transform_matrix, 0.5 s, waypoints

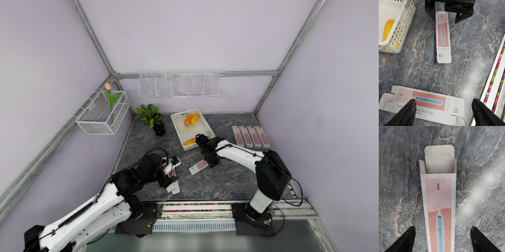R 270 -102 66, 17 -7 -98, -86 -50 -11, 72. L 156 110 162, 34 -59 -73, -86 -51 1, 67. Camera -47 22 791, 64 1 -77, 1 -100 0
right matrix: 0.488 -0.857 0.167 0.270 -0.861 -0.503 -0.068 -0.102 0.142 -0.111 -0.984 0.066; gripper: 0.072
left matrix: 0.379 -0.862 0.338 0.156 -0.630 -0.507 -0.588 0.110 0.678 0.010 -0.735 0.162; gripper: 0.067

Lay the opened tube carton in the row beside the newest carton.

right matrix: 0.469 -0.865 0.178 0.269 -0.868 -0.489 -0.088 -0.097 0.163 -0.113 -0.980 0.072
left matrix: 0.361 -0.866 0.345 0.153 -0.620 -0.500 -0.604 0.115 0.696 0.004 -0.718 0.160; gripper: 0.066
